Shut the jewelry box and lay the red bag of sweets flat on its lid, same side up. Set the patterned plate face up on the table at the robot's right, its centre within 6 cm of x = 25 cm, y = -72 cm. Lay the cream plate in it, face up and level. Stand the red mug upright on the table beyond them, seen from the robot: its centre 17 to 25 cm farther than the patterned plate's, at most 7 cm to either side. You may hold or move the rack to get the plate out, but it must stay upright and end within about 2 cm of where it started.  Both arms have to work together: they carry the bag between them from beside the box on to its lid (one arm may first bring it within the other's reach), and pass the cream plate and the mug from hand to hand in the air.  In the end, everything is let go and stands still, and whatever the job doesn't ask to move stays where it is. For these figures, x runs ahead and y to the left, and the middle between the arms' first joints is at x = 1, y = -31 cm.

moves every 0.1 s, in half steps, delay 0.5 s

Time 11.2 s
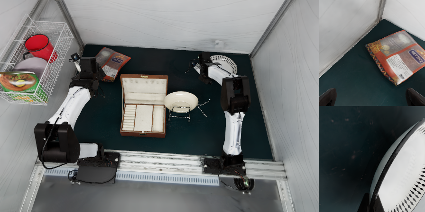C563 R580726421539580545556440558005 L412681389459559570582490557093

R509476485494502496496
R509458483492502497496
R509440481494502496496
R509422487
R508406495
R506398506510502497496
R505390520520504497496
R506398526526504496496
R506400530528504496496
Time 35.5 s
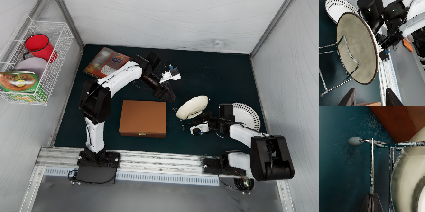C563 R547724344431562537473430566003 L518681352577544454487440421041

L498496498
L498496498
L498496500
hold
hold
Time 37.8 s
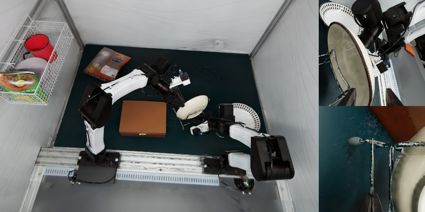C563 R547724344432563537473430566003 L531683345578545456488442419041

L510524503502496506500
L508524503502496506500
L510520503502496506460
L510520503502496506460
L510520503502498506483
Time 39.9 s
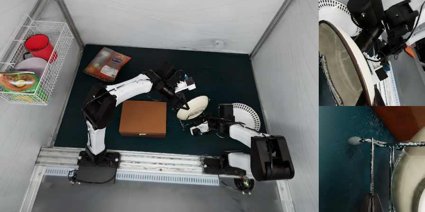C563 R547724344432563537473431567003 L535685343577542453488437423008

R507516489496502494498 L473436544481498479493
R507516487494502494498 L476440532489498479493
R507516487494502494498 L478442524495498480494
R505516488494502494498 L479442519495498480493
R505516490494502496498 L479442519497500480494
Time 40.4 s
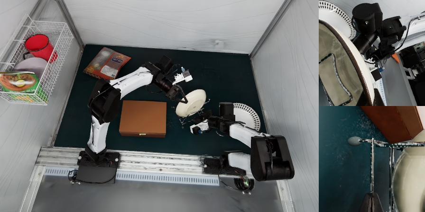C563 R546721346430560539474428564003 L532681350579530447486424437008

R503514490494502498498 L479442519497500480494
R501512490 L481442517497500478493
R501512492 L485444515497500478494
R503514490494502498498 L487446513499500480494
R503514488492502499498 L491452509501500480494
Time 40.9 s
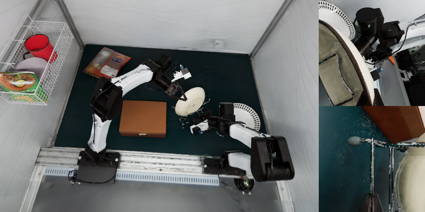C563 R546722346431561539473428564003 L532681352580528446487422439007

R503516486490502499498 L494456506503502482494
R503514488490502499498 L498464502505502486494
R503514486490502499498 L500470500507502487494
R503514486490502499498 L502476498507502489494
R501512488492502499498 L502480498507502491493
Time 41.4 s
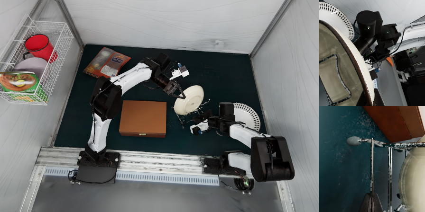C563 R546721346431560540473426562003 L530678353581525446486420442008

R501510492492502501498 L502484498508502493493
R502508494 L502486498508500495493
R502506496 L502488498506500496494
R500504494 L502488500506500498494
R500504494 L502492498
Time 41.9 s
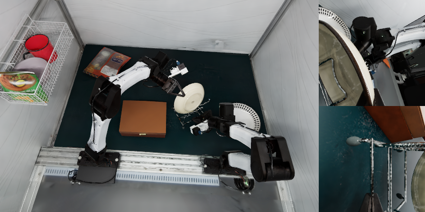C563 R546722346431561540473428563003 L530676354581521446483419443008

R500504496
hold
hold
hold
hold
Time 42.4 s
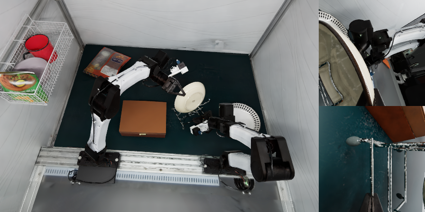C563 R546723345431561539473429565003 L530674354582520446480421442008

hold
L500504502
L498504502
L500504502
L502496498
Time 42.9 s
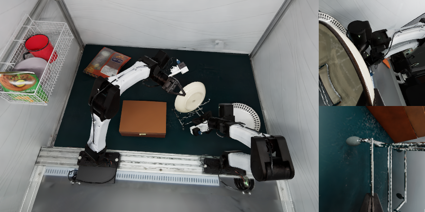C563 R546723344431562538473430566003 L530674354582520446480422441008

L506486494496498504493
L505470484494498506493
L504456474493498509493
R498494506 L500448470489500511493
R499488512506500500498 L496446470485502515493
R499486516510500499498 L496452470485500521493
R499486518510500499498 L492466464482500529493
R499486518510500499498 L486486445494498536493
R499486516510500499498 L484492433509498542494
R501486518508502499498 L492516444537502540494
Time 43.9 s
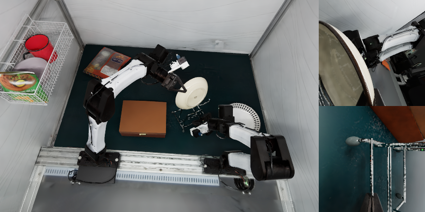C563 R546725342431563535473432568003 L530659353584519448477427436008

R501486520508504499498 L501530462560508534494
R504480526508510501498 L513554485572510531494
R504476534508516503498 L516576503572508533494
R505470546510526503498 L519588515572506535494
R504464556514534505498 L519588521576506535494
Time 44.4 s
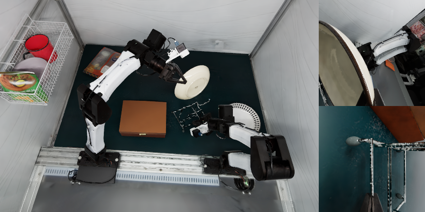C563 R546725342431564535473433569003 L526642349585531456481441422007

R496464560516542505498 L520582523578508533494
R494468561516548507498 L518572525584508530494
R486474555514552507498 L516564527586508528494
R481472553514554507498 L516564531588508528494
R469472548514550507498 L520568537588506530494
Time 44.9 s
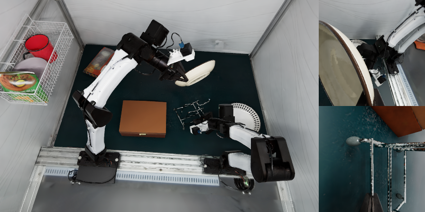C563 R548724346436564542480433571003 L527640349582553477478493403007

R463474543513548509498 L525572546590504530494
R458478533513538507498 L528576552590502532494
R454474529513530507498 L530574558592498532494
R456470529515518509498 L530574558588496532494
R456474525511508509498 L532576556584496532494
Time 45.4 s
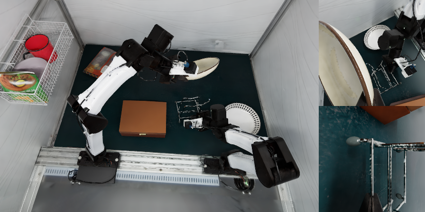C563 R543723351450564558497432573003 L527642351577564505468544416007

R467474522511502509498 L527584538558496530494
R471474520511498509498 L521592519534494526494
R475472518513496509498 L517576509515490519494
R477472518513496509498 L512558505507490514494
R477472518511496509498 L512540505503488508494
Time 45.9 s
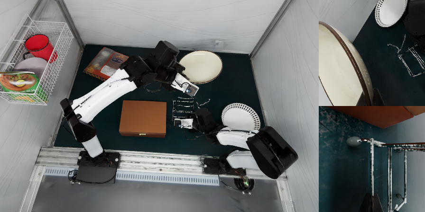C563 R536726351460567563505433574003 L529650357569564534454576454007

R477472518511496509498 L512536505500488506494
R477472518511496509498 L510540503499486508494
R479472517511496509498 L510544501499486508494
R483474515511498507498 L510544501497488508494
R489480511508498505498 L506540504494490506494
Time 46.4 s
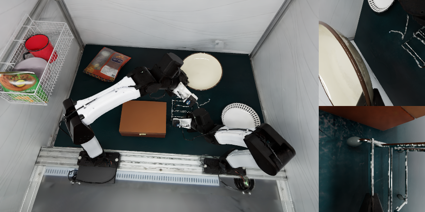C563 R535726351460567563505433574003 L530657359565563541446577467007

R494488504 L503528510496490504494
R498496502 L503524510496494504494
L503522508496496504494
L504518502
L502508500
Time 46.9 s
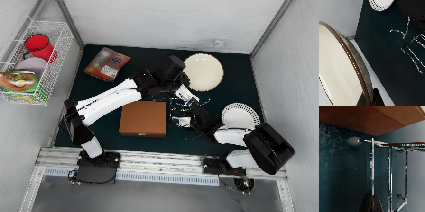C563 R533723353457563565507430571003 L532658357564563544446577467007

hold
hold
hold
hold
hold
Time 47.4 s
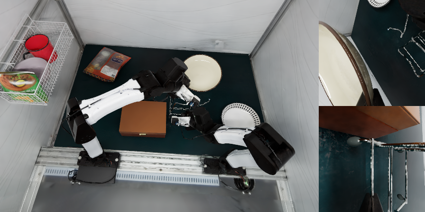C563 R532723353456562566507430571003 L532662359561565545446576464007

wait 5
R500506500
R498510502498500498498
R500520502496500496498
R500528502494500496498
R500526502494500496498
R500522502494500496498
R500512502 L500496500
R504512498
R504512496 L500496500
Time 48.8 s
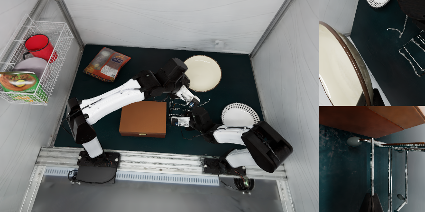C563 R532726353458564564505431572003 L532662359561566545445575463007

R504512496
R508516493494502496517 L500496500
R509520489492502497517
R520520475487502493513
R531520460483502489500
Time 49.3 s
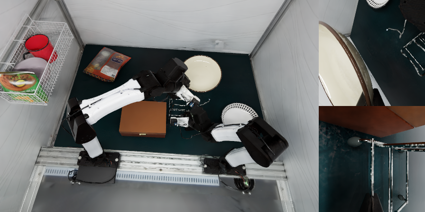C563 R532727354458565563504432573003 L532662359561566545445575464007

R544514435473504490500
R554514412465504492500
R580510401450520507500
R601514393433534518500
R614502408428548533500
R609496417427554543500
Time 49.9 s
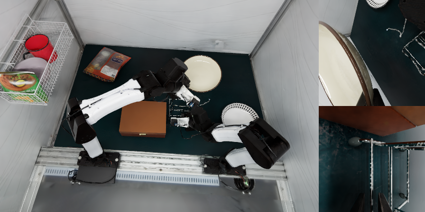C563 R533725352459566563504433574019 L532662359561566545445575464007

R591480428429554549500
R574462439436554556500
R558452444440554560505
R548452445442556564505
R534450446442556566506
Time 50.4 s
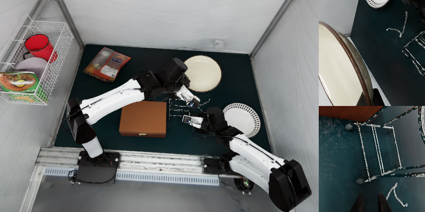C563 R552713344460569561539453579019 L532662359561566545445575464007

R527444450445558570500
R515440455445560572505
R509442459445562576500
R497438462445562578505
R492434468445562582500
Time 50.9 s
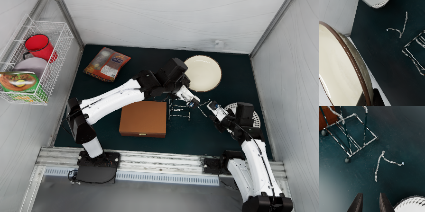C563 R569696342462568563580489560026 L532662359561566545445575464007

R484428477445562584506
R481426483446562586500
R472422494448560586505
R468418502448560588500
R461412515449554584500
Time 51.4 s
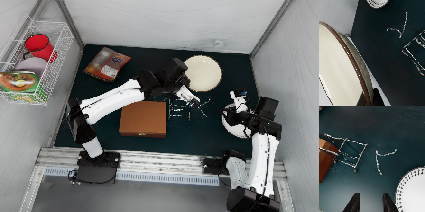C563 R575681341461567564592529526032 L532662359561566545445575464007

R455410523451548581500
R459426523462530561500
R469446518473516542500
R480478503480508525500
R487500493483504517500
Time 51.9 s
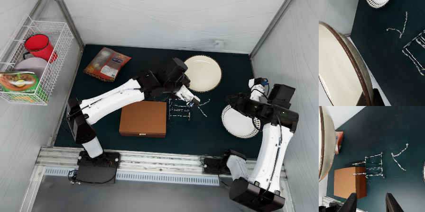C563 R572658345454560565568571482039 L532662359561566545445575464007

R489508483487502511500
R491510483489500509500
R491510485490500507500
R491510485490498507500
R493508486492498505500
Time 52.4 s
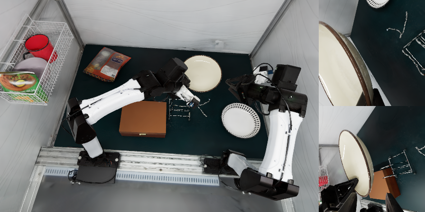C563 R569649351448557564551580470039 L532662359561566545445575464007

R495506488494498502500
R497504492
hold
hold
hold
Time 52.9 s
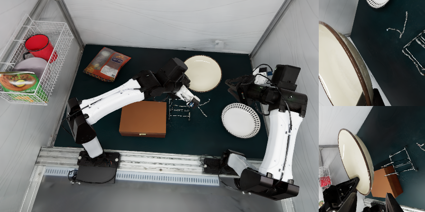C563 R568649350447557562549581467039 L532662359561566545445575464007

hold
R501500510502504498500
R499504520502510496500
R492508527502512494500
R488516531500512494500
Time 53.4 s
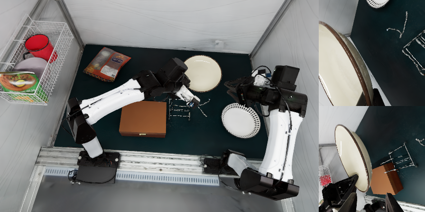C563 R567650349446558561548581465039 L532662359561566545445575464007

R486520535500512494500
R484522537500512494500
R485524543502510496500
R485526547504510496500
R487530549502510498500
R485534547502508498500
R489536541500508498500
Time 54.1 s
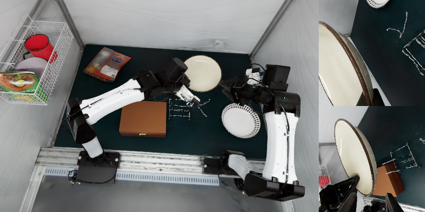C563 R561652351447560560550579466039 L532662359561566545445575464007

R490534533498506498500
R498524524498506498500
R503518520498506498500
R505516516498506498461
R505516516498506498461
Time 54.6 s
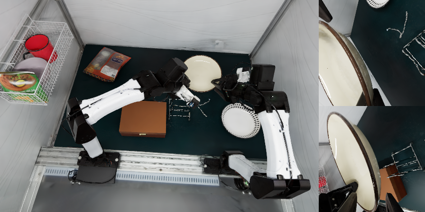C563 R556657356447560560551579466039 L532662359561566545445575464007

R505514516498506498484
R501510514502502498491
R503510514502500496492 L502502498
R503510514502500496492 L502502496
R503508512 L502502496
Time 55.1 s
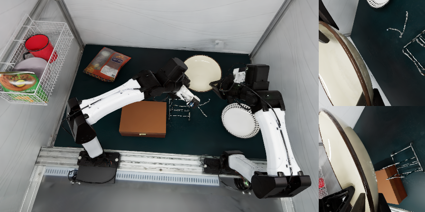C563 R555659357448561559550578463010 L531661359561565545445576464007

R503506510 L504502496
R504504506 L506502494
R504504506 L506500494
R506504506 L508500493
R506504506 L508500493
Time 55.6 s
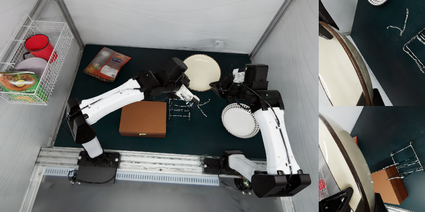C563 R555659358447561559550579463009 L531662360560566547445575464007

R506504504 L508500493
R504504504 L506500494
R504504504 L506500494
R506502504 L508500493
R506502504 L506500494
R506502504 L506500494
R506502504 L506500494
R504502504 L506500494498504498530
R504502504 L506500494498504498530
R498494500500502504493 L498504500500500502520
R485468491505498514494 L477524514503492516500
R481466487505496516494 L475526518505490516500
R481466487503496516494 L475524518505490516500
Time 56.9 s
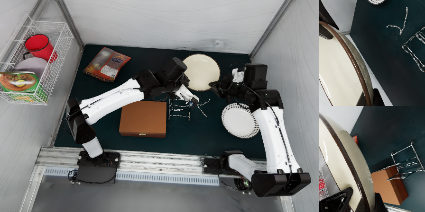C563 R555661358449562559552577464008 L532661359562565545446576464015

R481468489503496516494 L475528516503490518500
R483472491503496514494 L475530512501492518500
R488478495503496510494 L468524498499496518500
R492482499504498506494 L459514489497496518500
R494486498504496504495 L446494478497496514500
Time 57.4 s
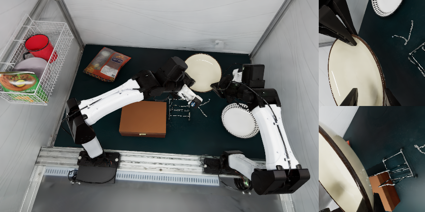C563 R558664360454566560555574461006 L535658357567561542450579465036

R494492496502494502495 L438476474499494510500
R507512484500494504495 L419456485500480496500
R522530470497494508495 L406448500499466486500
R549562451491502509494 L377460524496446474500
R564592438483508509495 L359476547494432466500
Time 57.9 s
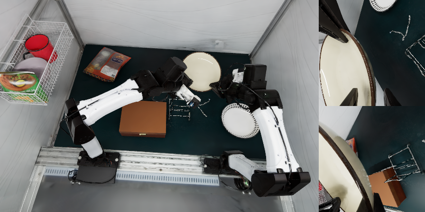C563 R555661358449562559551578463006 L531658357563564544447577464036

R572610431476514508494 L348492564489422463500
R574612431474516506495 L350490568489422459500
R574608435474522504495 L356486566489422455500
R574606435474526504495 L356486562489424453500
R576606437474532504495 L358488562487424451500
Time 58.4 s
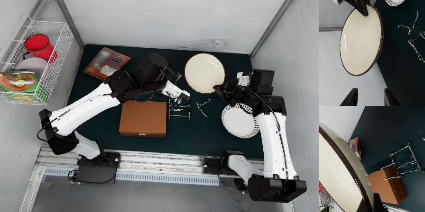C563 R563664353447559562545581461006 L512642355564552557468585459036

R578606437474538504495 L358490562485424449500
R580606441474544502495 L360496561483426449500
R584606442474550500495 L360500559482426447500
R589606446476554498495 L357502556480428445500
R597606447478558495495 L357498552482428445500
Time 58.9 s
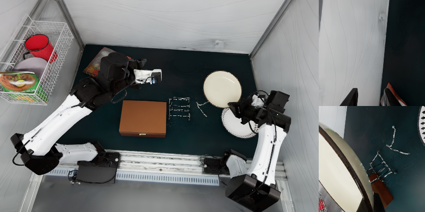C563 R583681342464566566531575442006 L481633365544536582518586453036

R579602457482550497495 L355498548482428443500
R562598464484542499495 L359510549478430443500
R528588476488524503495 L357528550472432446500
R505580484490510507495 L357538548470434444500
R491568487491504509495 L358546541470436444500
